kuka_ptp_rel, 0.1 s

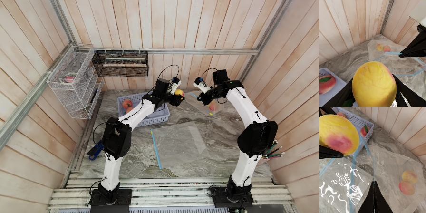R joints 8 111 111 -58 -21 -31, 468 -181 235, 42 43 -80, 70 -71 0, 1. L joints -31 119 105 -15 18 -1, 489 -57 240, 54 -69 -47, -72 -67 16, 72. Camera -117 72 882, 63 -2 -77, -2 -100 1

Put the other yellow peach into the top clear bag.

R: GRIP(0.0)
L: PTP_REL {A1 -0.02, A2 -0.16, A3 -0.02, A4 0.11, A5 0.10, A6 0.07}
L: GRIP(67.9)
